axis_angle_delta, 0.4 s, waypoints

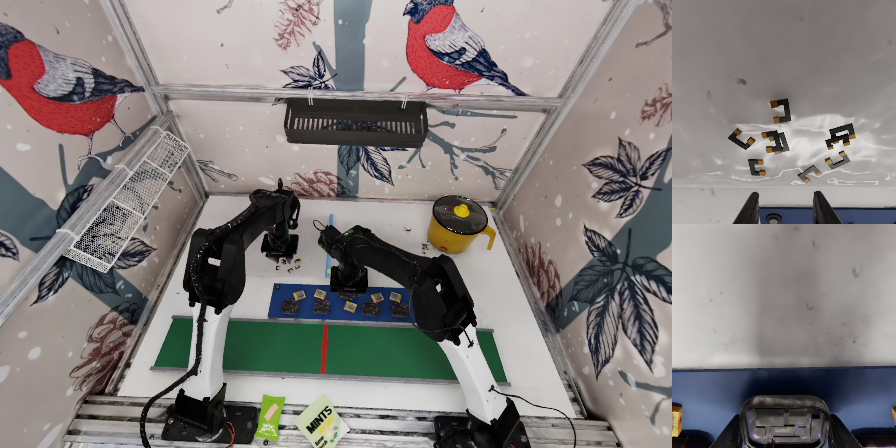R 334 0 24, -1 -1 -100, -2 -100 1, 49. L 425 203 46, -2 0 -100, 0 -100 0, 34. Camera -82 29 809, 66 2 -75, 4 -100 1

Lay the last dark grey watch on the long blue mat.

right position: -0.2 0.4 -0.7; rotation: -0.34 0.25 0.91 0.6; gripper: 3.8
left position: 0.0 0.0 0.0; gripper: 3.4
